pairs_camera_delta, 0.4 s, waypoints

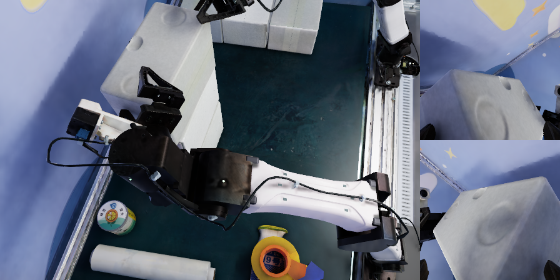R -18 -233 606, -81 58 3, -19 -31 93, 95. L -123 -73 533, -37 -77 52, 51 -64 -58, 95. Camera 896, -10 -43 -90

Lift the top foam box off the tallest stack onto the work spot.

R: position x=-5 y=+0 z=+5 rotation rx=+0.2 ry=+0.3 rz=+0.9 grip=+1 | L: position x=-4 y=+2 z=+8 rotation rx=-0.2 ry=+0.5 rz=-0.4 grip=+1
